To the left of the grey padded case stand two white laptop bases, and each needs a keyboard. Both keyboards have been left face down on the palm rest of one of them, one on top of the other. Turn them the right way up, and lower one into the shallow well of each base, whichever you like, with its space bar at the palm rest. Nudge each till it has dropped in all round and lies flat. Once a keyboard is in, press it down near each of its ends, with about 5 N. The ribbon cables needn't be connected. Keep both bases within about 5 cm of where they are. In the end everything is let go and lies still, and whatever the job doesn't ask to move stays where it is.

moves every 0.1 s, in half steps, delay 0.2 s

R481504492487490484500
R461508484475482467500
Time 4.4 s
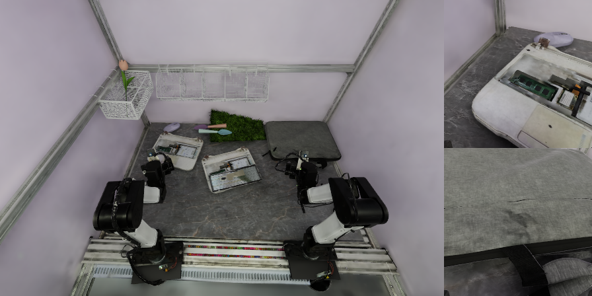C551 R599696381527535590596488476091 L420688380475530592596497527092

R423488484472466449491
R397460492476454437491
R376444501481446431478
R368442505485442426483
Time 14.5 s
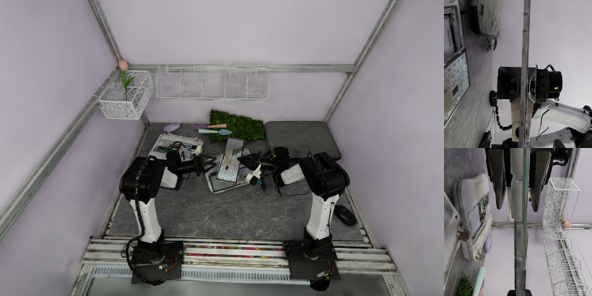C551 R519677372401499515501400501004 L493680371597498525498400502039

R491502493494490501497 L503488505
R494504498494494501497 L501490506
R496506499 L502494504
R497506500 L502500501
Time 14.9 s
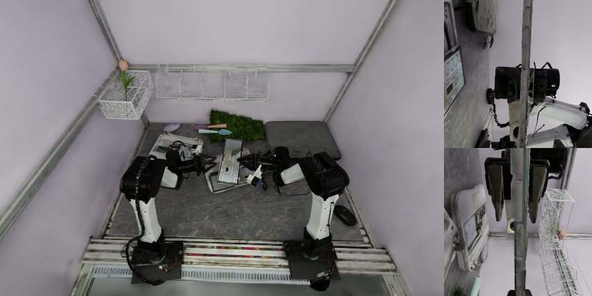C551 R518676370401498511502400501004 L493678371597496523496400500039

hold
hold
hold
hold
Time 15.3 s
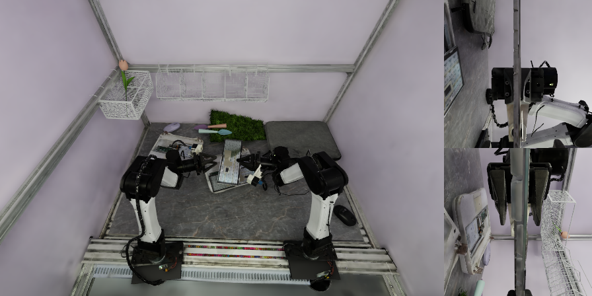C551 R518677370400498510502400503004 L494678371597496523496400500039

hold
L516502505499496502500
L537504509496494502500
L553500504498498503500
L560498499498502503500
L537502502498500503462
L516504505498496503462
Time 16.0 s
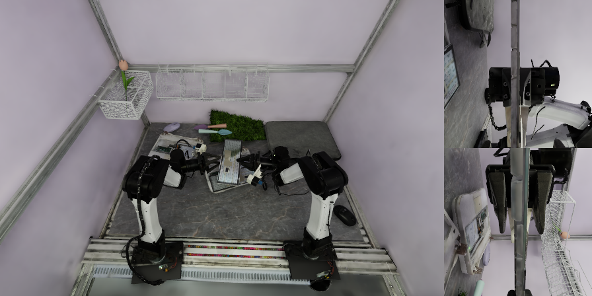C551 R518677370400498510502400503004 L501677371598496520496400500039

L502506507499494502484
R501506498 L501498506
R501506498 L501498506
R500506497 L501498506
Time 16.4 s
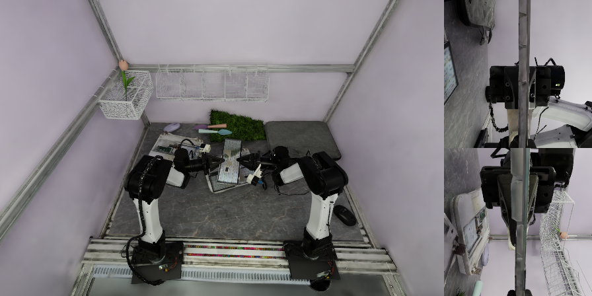C551 R518676370400497510503400502004 L503678370598497520497400500004

R501506498500500497523 L501498506
R501506498500500497523 L501498506
R501504498498500499517 L502498504
hold
R500496497 L501498496
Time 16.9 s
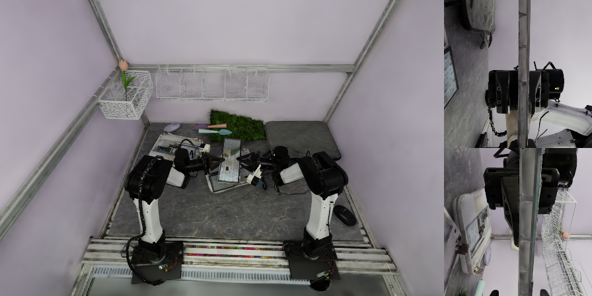C551 R518677370400499510502400503025 L503678372597498523497400501004

L499498494
R529496495502508501500 L499498494
R558496495504518501500 L499498494
R579522504492538484500 L482488501532496511497
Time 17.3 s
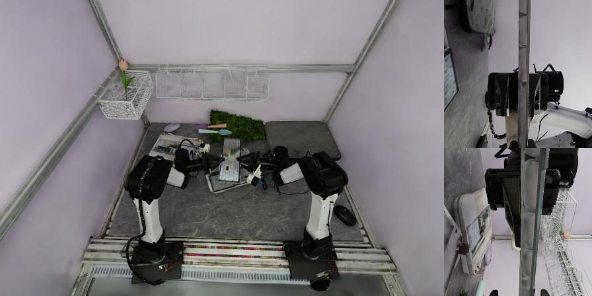C551 R518678370400499510501400504026 L503678372597498523497400501004

R592542522484556469500 L461474507566490520497
R562554534472568449505 L438452514597484532497
R533564539466572434505 L419436522615478538497
R509570533453578421496 L414442524622476546497
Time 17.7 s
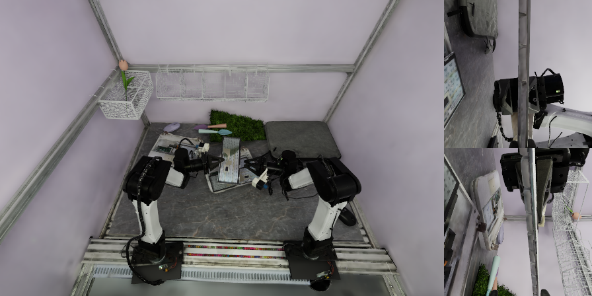C551 R529681370405510530493401510028 L499676373597499525504402481004

R499574527442582413493 L417460524621476553497
R498574524432586412486 L420484526615476561497
R506574518422592415489 L419494528612476569497
R508580509416592423487 L419500530609478575497
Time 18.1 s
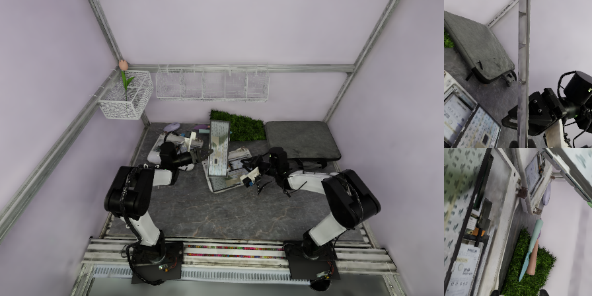C551 R522686373429550551465413536019 L486664378593500537528434430004

R508590499409592428492 L420500533608480579497
R496576515424578447492 L418504539608484586497
R479552532443564465500 L417506544606486592497
R498532519465544477500 L411512547602490600497
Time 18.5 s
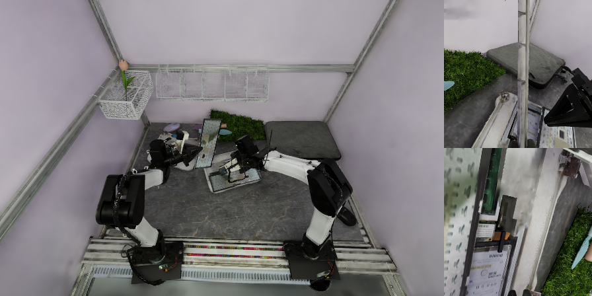C551 R512693380469584545463446575000 L473664382586510550551489414004

R514520498478528485500 L410518549599492604497
R527514478486516489500 L405534555590498608497
R517508485491510493500 L401550559582502612497
R508502493494506498500 L395580567566504606497
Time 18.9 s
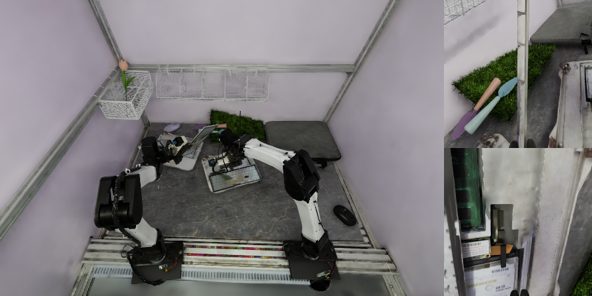C551 R511697383483591537472459587000 L461665389576521562545552427004

R504500498 L392604568551506602497
L399614565534508586497
R499498504 L406612563522508572497
R499500504 L425592553513508551497
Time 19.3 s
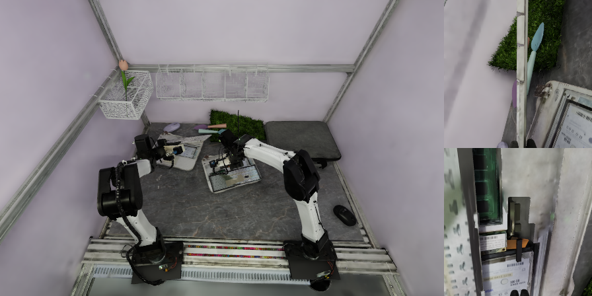C551 R512697381485592535473462589000 L446678399562537569510584447004

R500502503 L441574542507506536497
R500504503 L464542523504504521497
R500502503 L481520511501504511497
R500504503 L490508503
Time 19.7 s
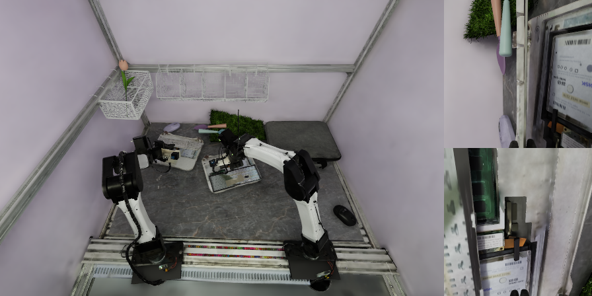C551 R512696382485592536474462589000 L436691407555546570490587451004

L492504504
L493506502
L492506501
L493508499
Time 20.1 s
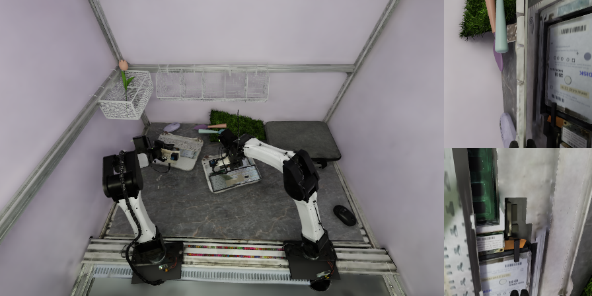C551 R512697382485592535474462589000 L436691407554546570487587453004

L496508499
L501506498
L504500498
L504496498
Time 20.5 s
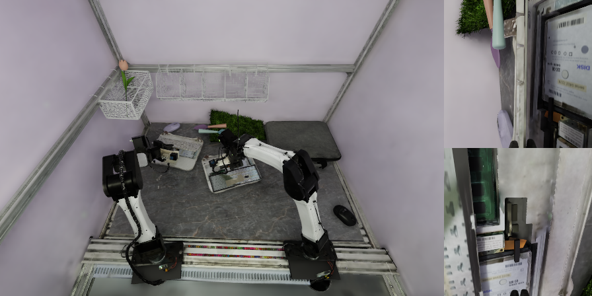C551 R512697382485592535474462589000 L435692407554548570487586451004

L503496500
L503496500
L503496500
L503496500
L503496500
hold
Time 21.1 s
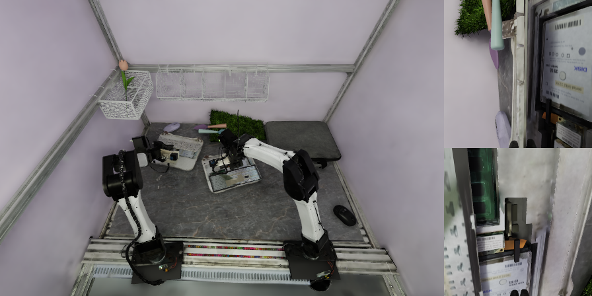C551 R512697382485592535474462589000 L435692407554547569487586451004

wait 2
L493504505502498501497
L488512508
L484522510
L478530511502496501497
L484524508
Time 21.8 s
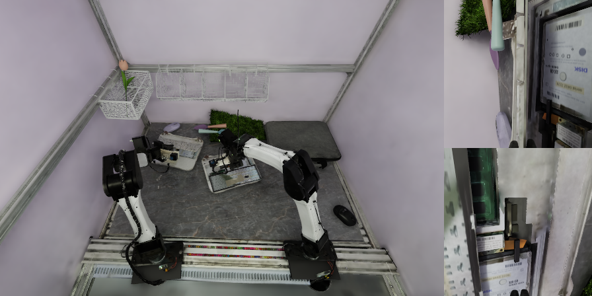C551 R512697382485592535474462589000 L434693408555547569488586451004

L491512505
L493502505503498502521
L495500503502498501521
L496502502502498501516
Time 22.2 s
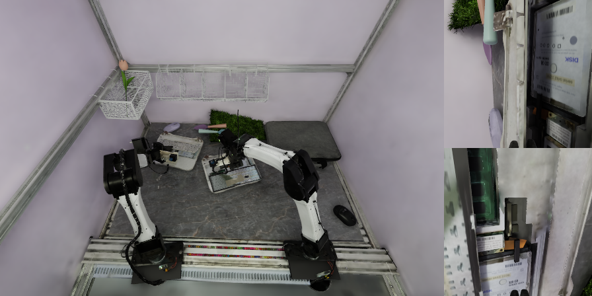C551 R512697382485592535474462589000 L433696408554547570488586451008

L496504502
L496504502
L497506500
L497528485476498504500
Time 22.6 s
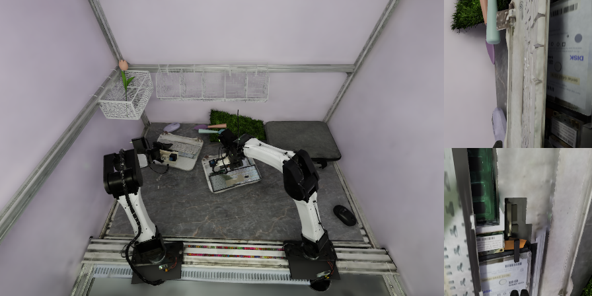C551 R512697382485592535474462589000 L433695409554546570488587452023

L497548472457496509500
L498554468446496513500
L500554464443496516500
L505542478453498514505
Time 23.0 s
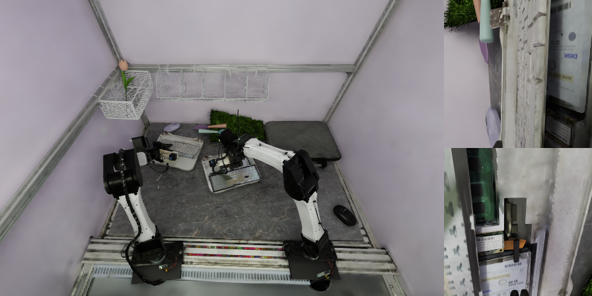C551 R512697382485592535474462589000 L432697408552555566486581443023

L511534493463500511505
L515532504471500508500
L514530508478500505500
L514524511485500506500
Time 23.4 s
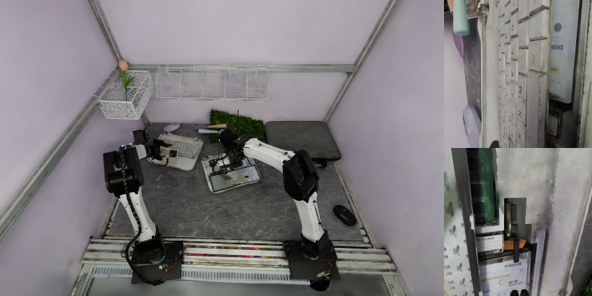C551 R512697382485592535474462589000 L431698410548566557483571432028

L514518511489500504500
L511514496492502504500
L506512477495502503500
L500512459493502502500
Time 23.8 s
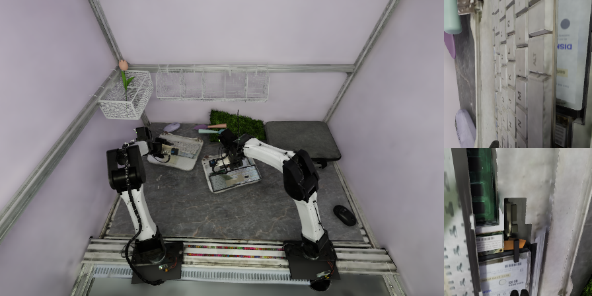C551 R512697382485592535474462589000 L432700413547569555481569430028

L499512443493502502500
L498500429492500501500
L494482424493500499500
L499454450488474486500
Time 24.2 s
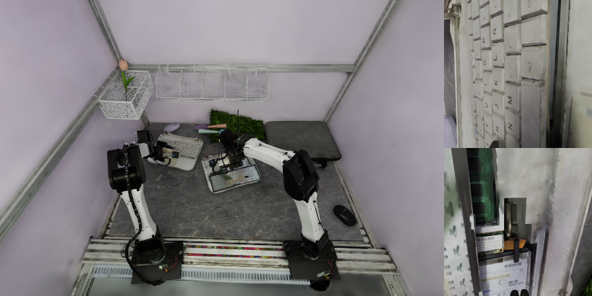C551 R512697382485592535474462589000 L432704407548570553481567428028

L505434478484450472500
L535444495475428457491
L556464501467414448491
L579492497459406439491
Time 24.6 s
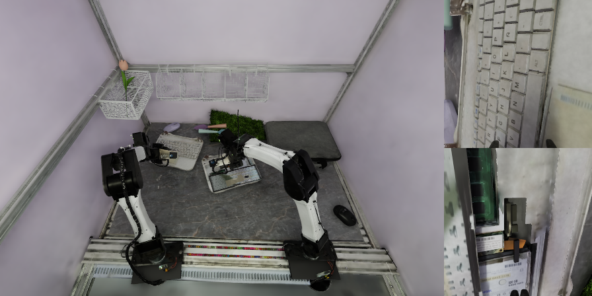C551 R512697382485592535474462589000 L431696404544569558501564423025

L581508495453398434500
L571506498453390434495
L566498501454386435500
L566492501456384437495
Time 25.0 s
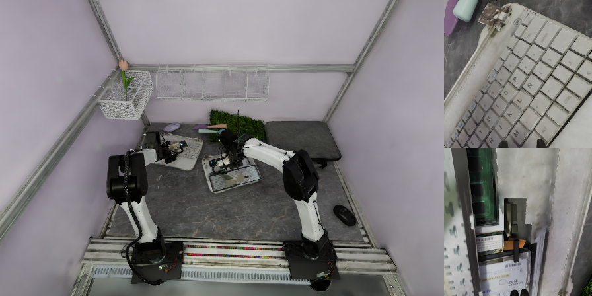C551 R512697382485592535474462589000 L446698403540570559549538421015

L565492498456384437500
L564490500457384438500
L563490504457384438500
L569492516465398444500
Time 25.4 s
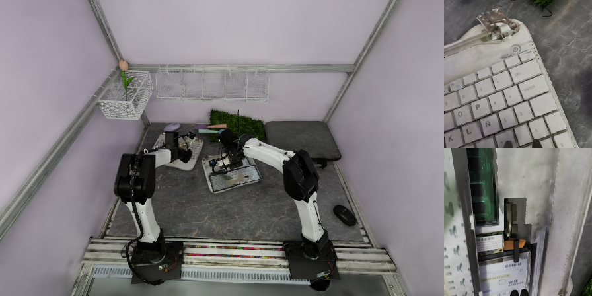C551 R512697382485592535474462589000 L460699403532574560588502452011

L574504523472414449500
L548542507474440469490
L517572491477460487490
L491564485483476499500
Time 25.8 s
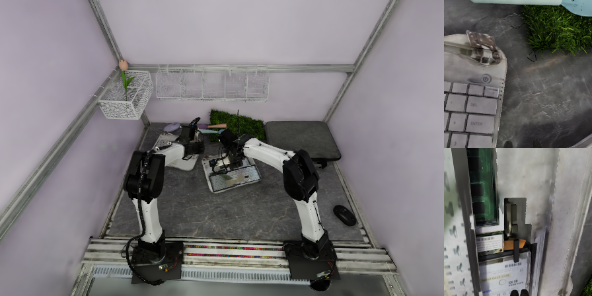C551 R512697382485592535474462589000 L474697407529573562595471489002

L483542489489484504500
L486518492495490506500
L488512493498492506500
L488512493498494509500
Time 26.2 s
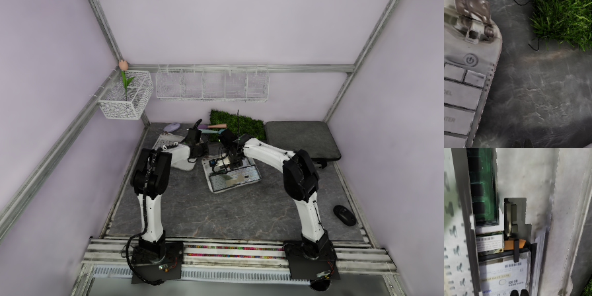C551 R512697382485592535474462589000 L475703406527576559595468499000

L488512493498494509500
L489512491498496509500
L492512491498496506500
L493508492
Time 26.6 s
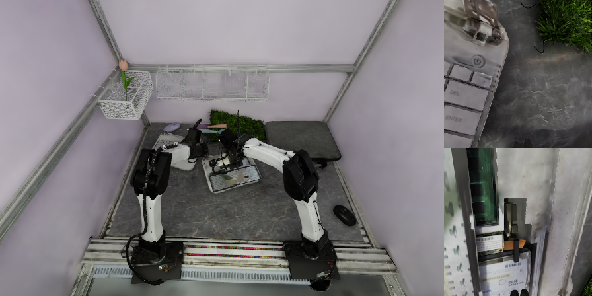C551 R512697382485592535474462589000 L474704406524577560595470501000

L498504496
hold
hold
hold
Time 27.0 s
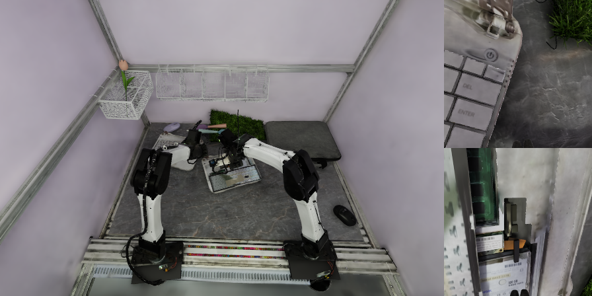C551 R512697382485592535474462589000 L472705405521578559596472503000

L503498500
L503498500
L503498500
L503498500
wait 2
R497522508503500502500 L491500505498498499500
R494544513505500504500 L478502511498496499500
R499560507 L469502513498494499500
R505568497500500497500 L462502516500492500500
R511556486 L453502517500490500500
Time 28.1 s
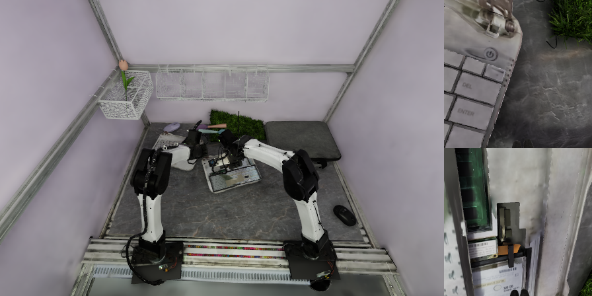C551 R511700383483591538474459588000 L472705405521578559596472503000

R511540480498500499500 L453502517498490499500
R514526470498500499500 L455500508496490499500
R515512466498500499500 L458498502493492499500
R514498460 L457478512498492499500
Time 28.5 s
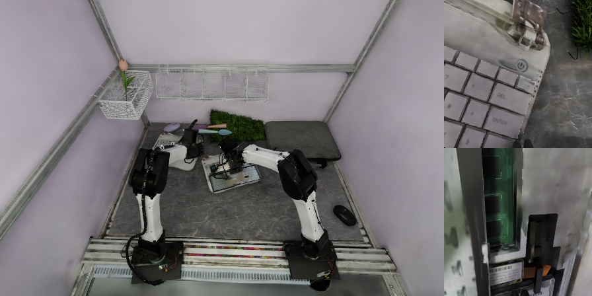C551 R513709380486593535473462589000 L466705407518578560596472508000

R516494451497500500500 L459454526507492498500
R518496443 L472468529510494497500
R519498441494502498500 L484488526510496497500
R518498445492502497500 L493514509501498498500
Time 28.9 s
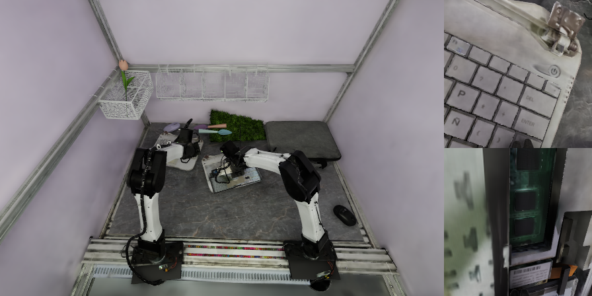C551 R515710376486592536473461588000 L460705408515579559595472513000

R519500451491502495500 L492540494494498501500
R517478465492502497500 L488560473483498502500
R520458472491502495500 L485574455473500504500
R498414499520502511500 L483570453472500503500
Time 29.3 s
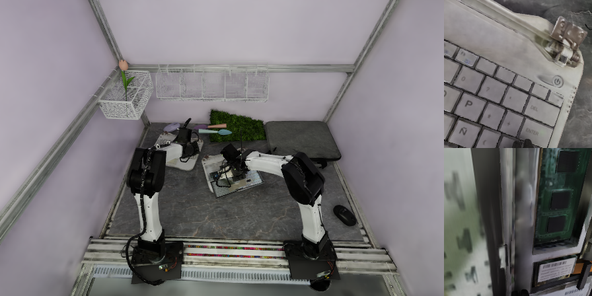C551 R516710373486592536473462588000 L460706408515579560595472513000

R476374527547504527500 L483578448468500505500
R489386491571502536514 L484578446468498505500
R506414451584502539505 L484578446468498505500
R527450412587500536500 L485556452472498503500
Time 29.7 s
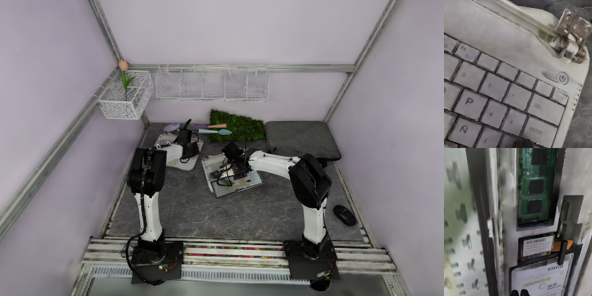C551 R516699373480585548476448582003 L460706408515579560595472513000

R526454413590500538500 L485536458475500503500
R521444429590502544507 L487490472483502505500
R520432437588504550507 L487446487493504505500
R510444449572500547506 L446430510502516530500
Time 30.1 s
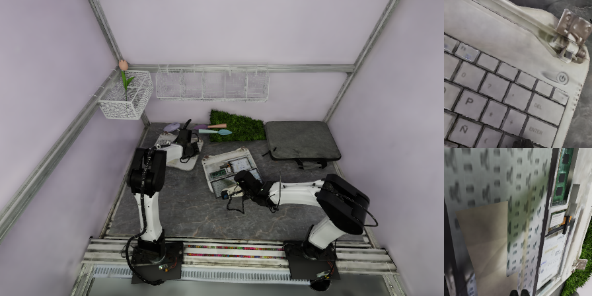C551 R524703352470563572475422558002 L460706408515579559595472513000

R505460455558498543500 L406414540514530552500
R502496484537500527531 L356426562521538573500
R506530502520504513530 L324448564519540585500
R502508514513506513515 L315470559515540594500
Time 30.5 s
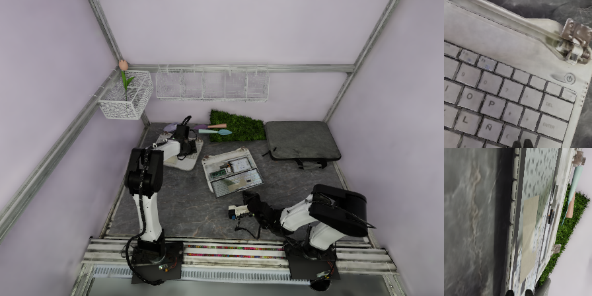C551 R527707342461540583479409535020 L450700411508580559599488503000

R496480512512504517500 L318482562514542595500
R501480506507502511500 L339500561511536583500
R502482504505502509500 L354510555509528572500
R503486502505502507500 L401520544508518547500
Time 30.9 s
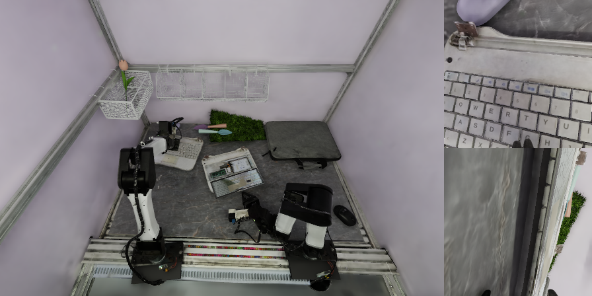C551 R526710343461536585482407531035 L423699417486576563595529486000

R506488502503502505500 L441526535509512530500
R507490501 L478538515500508516500
R507494501 L491554495491506508500
R504496501 L497566475480504502500
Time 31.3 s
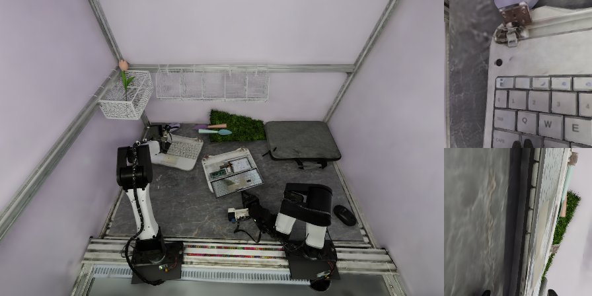C551 R526708343460534585484406530035 L412704421478572565587545480000

R502494501 L501578457473502499500
R502496501 L502588450468502498500
L505598443464502497500
L502598443464502497500
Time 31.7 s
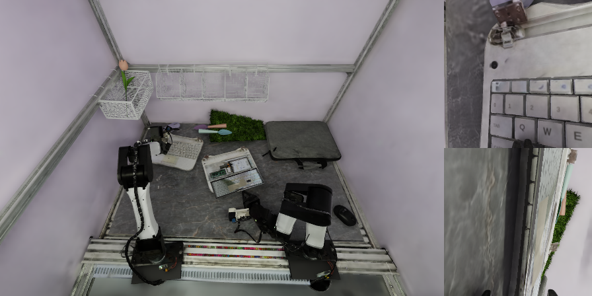C551 R526708343460534585485406530035 L412705421478572565586546478000

L502598443465502495500
L501582447467502497500
L500564452471500498500
L499520466480500499500
L495476478489500501500
L509430482501514508500
L523384490518530517500
L549388455523546523514
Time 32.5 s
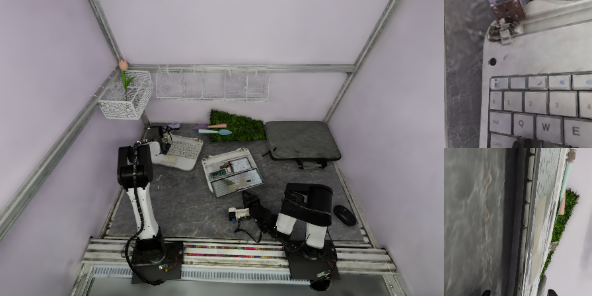C551 R527708343460533586485406530035 L412705419478574563586546476000

L574406421521560525509
L592438394516566525520
L599456392514570524512
L585458409517560521535
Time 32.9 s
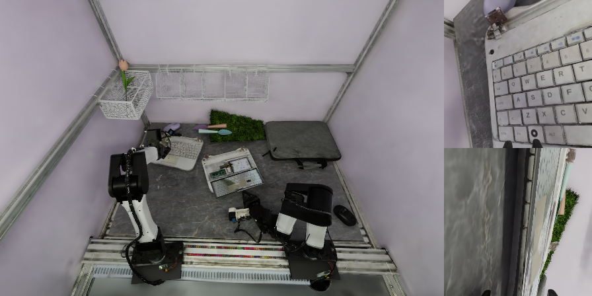C551 R526708343460533586485406530035 L420695404486570570573555459015

L571456424518550517528
L544456464517534511515
L526462493515522504500
L511470512512512502500
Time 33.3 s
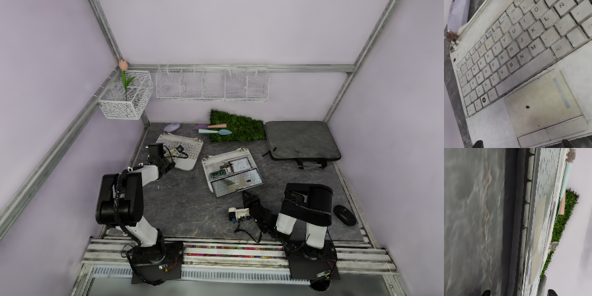C551 R526708343460533586485406530035 L432693387498568573556561444050

L507480511510508500500
L505480509508506499500
L505480509508506499500
L505484507506504499500
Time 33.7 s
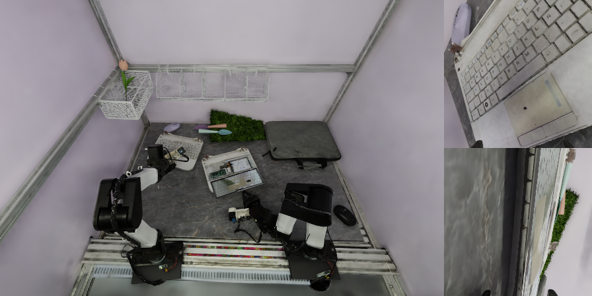C551 R526708343460533586485406530035 L433691388500567575553563444050

L503486505506502499500
L502488504
L500490503
L499496502
